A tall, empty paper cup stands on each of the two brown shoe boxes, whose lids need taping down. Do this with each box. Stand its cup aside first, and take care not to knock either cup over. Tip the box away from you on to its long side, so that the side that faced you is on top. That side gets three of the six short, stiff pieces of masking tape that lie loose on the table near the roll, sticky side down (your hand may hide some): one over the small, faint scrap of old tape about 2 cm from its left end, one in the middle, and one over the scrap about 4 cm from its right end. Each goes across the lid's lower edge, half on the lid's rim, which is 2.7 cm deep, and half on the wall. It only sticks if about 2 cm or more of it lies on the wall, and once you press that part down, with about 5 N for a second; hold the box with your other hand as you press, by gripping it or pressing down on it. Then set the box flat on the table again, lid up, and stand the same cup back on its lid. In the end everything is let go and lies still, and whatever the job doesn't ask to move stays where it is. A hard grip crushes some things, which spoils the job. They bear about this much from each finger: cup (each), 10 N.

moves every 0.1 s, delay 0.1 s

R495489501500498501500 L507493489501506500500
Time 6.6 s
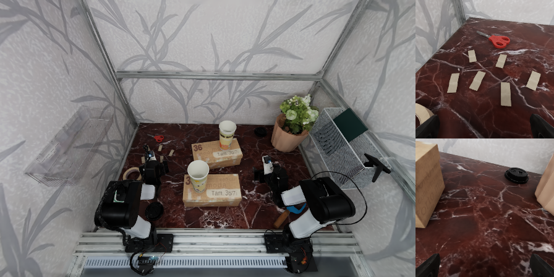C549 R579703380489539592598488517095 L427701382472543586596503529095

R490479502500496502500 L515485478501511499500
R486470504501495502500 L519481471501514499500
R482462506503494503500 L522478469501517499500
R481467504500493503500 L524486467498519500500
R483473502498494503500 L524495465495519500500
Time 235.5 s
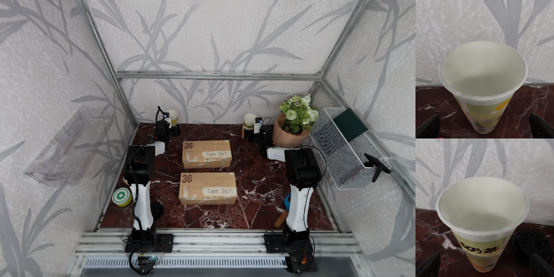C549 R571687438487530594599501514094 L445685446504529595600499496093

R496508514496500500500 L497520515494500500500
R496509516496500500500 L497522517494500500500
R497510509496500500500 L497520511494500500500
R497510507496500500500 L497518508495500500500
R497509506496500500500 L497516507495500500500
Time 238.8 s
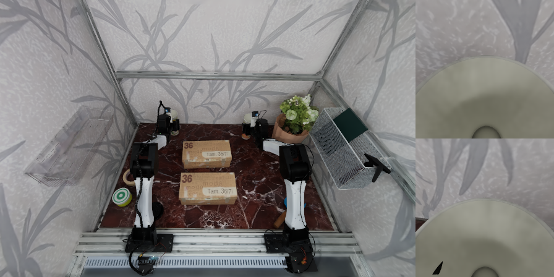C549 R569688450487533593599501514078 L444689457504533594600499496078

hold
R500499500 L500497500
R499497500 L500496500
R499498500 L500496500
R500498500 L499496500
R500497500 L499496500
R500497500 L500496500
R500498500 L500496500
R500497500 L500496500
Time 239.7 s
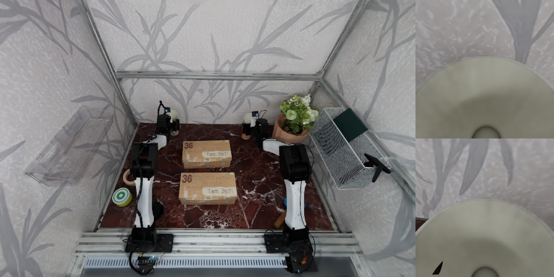C549 R569688450487533593599501514078 L444689457504534594600499496078

R500498500 L499496500
R500498500 L500496500
R500498500 L500496500
R500498500 L500496500
R500498500 L499496500
R500498500 L499496500
R500498500 L500496500
R500498500 L500496500
R500498500 L500496500
R500498500 L500496500
R500498500 L500496500
R500498500 L500497500
R500498500 L500497500
L500497500
R500498500 L500497500
L500497500
L500497500
L500497501
L500497501
R500488499 L500483500
R499477499 L501468500
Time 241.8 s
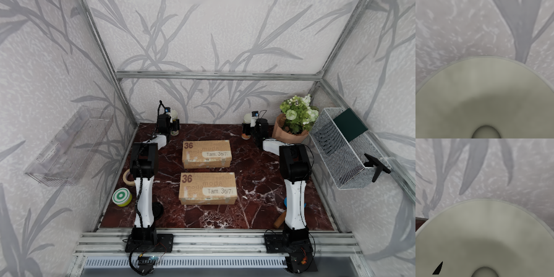C549 R569688450487534593599501514078 L444689457504534594600499496078

R495467495501499500500 L506456490501503500500
R490457491502498500500 L511449479502505500500
R485454488503496500500 L515457470501507500500
R480457486503495500500 L519474465498509500500
R479464485502494500500 L523491465496510501500
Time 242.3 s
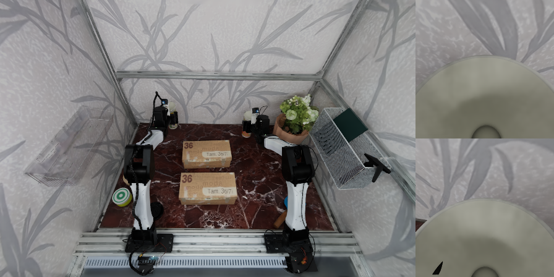C549 R567680448485534593599501515078 L445668451506529596600498494078

R485477488501496500500 L520509476494509501500
R483480486500495500500 L520509476494509502500
R481480484500495500500 L520503474495510502500
R476476480500493500500 L522496466495510502500
R480479483501494500500 L519494475497509502500
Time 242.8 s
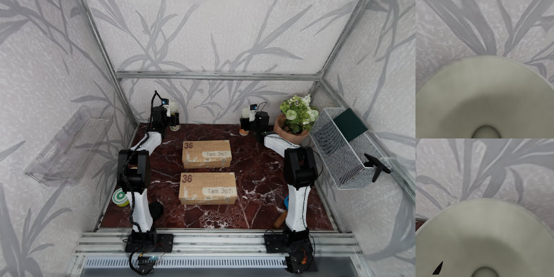C549 R561672445481534592598501520078 L450662441514531594599497486078

R480479481501494500500 L520493474498509502500
R481483480500494499500 L521500471497510502500
R478485477499494499500 L523505465495510502500
R474483475499493499500 L525504462496511502500
R473482474499492499500 L526501461497512502500
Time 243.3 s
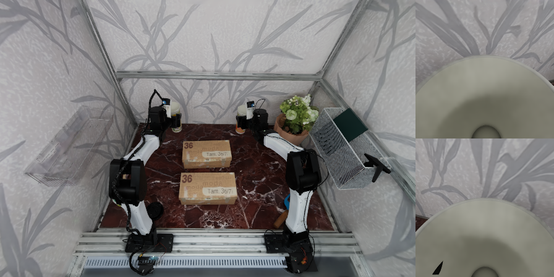C549 R553663439475532591596502526078 L456652429522530593597497477078

R475484475499492499500 L525504461497512502500
R476486475499493498500 L526509461496511503500
R476488475499493498500 L527514460496511503500
R475489474499493498500 L527517460496511503500
R475491474499493498500 L526518460496511502500
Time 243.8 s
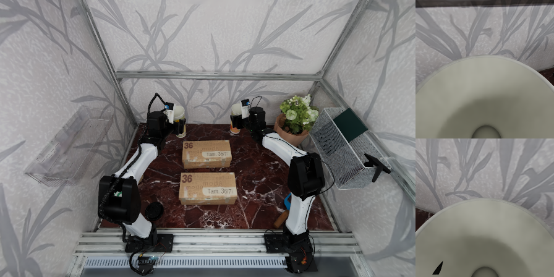C549 R543655432467531589594502534078 L465647412533529590594498467078

R475492474499493498500 L525518460496511502500
R475494474499493498500 L525518460496511502500
R483498480499495498500 L519518472497508503500
R483501480499495499500 L519518473497508503500
R482502479499495499500 L520519470496508503500
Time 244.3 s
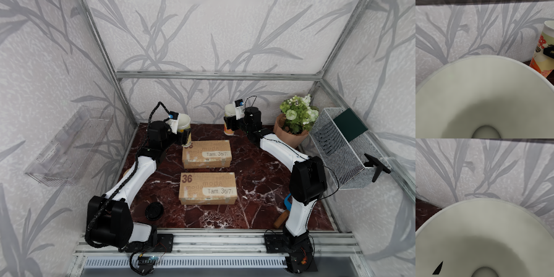C549 R533650425460531586591502542078 L472646397542529586590498457078

R477501475499494499500 L523521463496510503500
R481499479499495499500 L517518472496508503500
R481498479500495499500 L516517473497507503500
R482499478500495499500 L518520471496508503500
R478500475500494499500 L523523463495509503500
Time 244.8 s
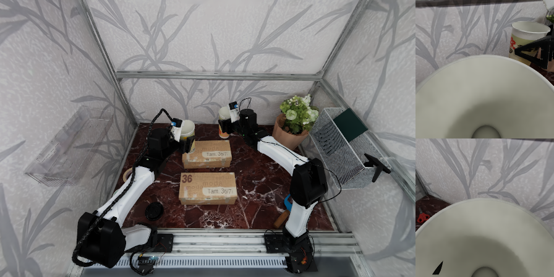C549 R524650419454532583588502548078 L478646385549528582586498449078

R482501479500495499500 L516520473496507503500
R482501479500496499500 L515519474496506503500
R482502479500496499500 L516521472495505504500
R479503476500495499500 L521524464495507504500
R484502481500496499500 L515521474495505503500
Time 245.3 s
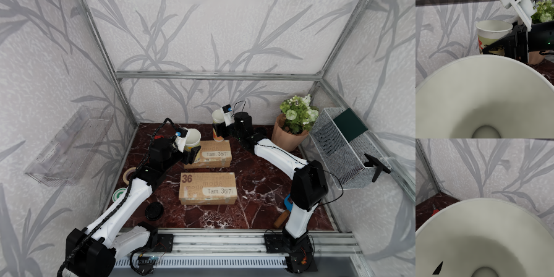C549 R515649412448533579584502554078 L486646370558528577580499440078

R487503483500497499500 L512521477495504503500
R488504484500498500500 L514522475494503504500
R486505482500497500500 L519524467494505504500
R488504484 L514521475495504503500
R492506488 L511524478495502504500
